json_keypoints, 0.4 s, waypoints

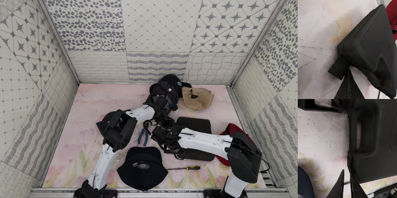R 215 -85 64, 25 -22 -94, -12 -97 20, 14. L 364 -89 25, -10 -68 -72, -69 -48 55, 0. Camera -109 69 884, 63 -1 -78, 0 -100 1
{"right": {"points": [184.8, -57.8, 176.9, 216.7, -67.9, 60.4, 212.5, -101.3, 67.2]}, "left": {"points": [376.4, -7.2, 112.0, 357.2, -93.9, 30.7, 371.0, -84.4, 19.8]}}

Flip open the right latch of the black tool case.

{"right": {"points": [185.6, -42.4, 159.9, 209.6, -53.4, 41.6, 205.7, -86.1, 48.7]}, "left": {"points": [380.3, -5.9, 97.5, 364.0, -89.9, 12.7, 377.7, -79.6, 2.3]}}
